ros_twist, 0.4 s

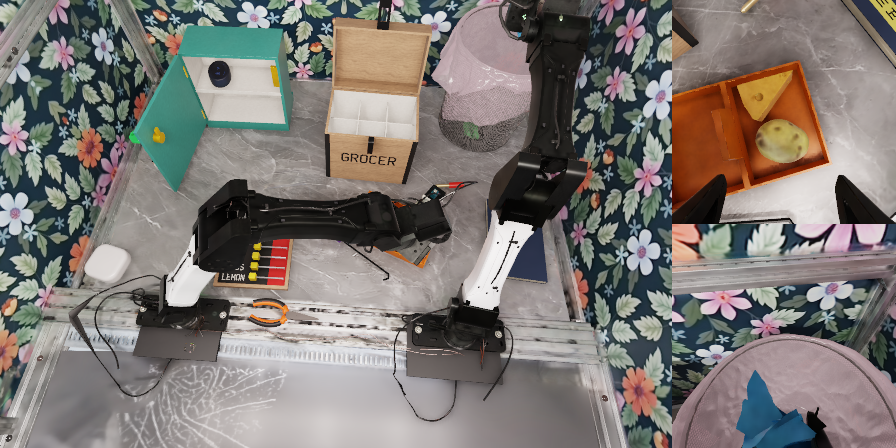R 579 -386 382, 90 -14 -41, -15 -99 1, 24. L 182 -187 110, 42 -33 -84, -64 -77 -1, 72. Camera -197 -49 878, 46 3 -89, 7 -100 0

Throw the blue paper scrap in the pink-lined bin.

right_twist: {linear: {x: 0.000, y: -0.001, z: 0.001}, angular: {x: 0.00, y: 0.00, z: 0.00}}
right_gripper: {position: 0.000}
left_twist: {linear: {x: 0.000, y: 0.000, z: 0.000}, angular: {x: 0.00, y: 0.00, z: 0.00}}
left_gripper: {position: 0.073}
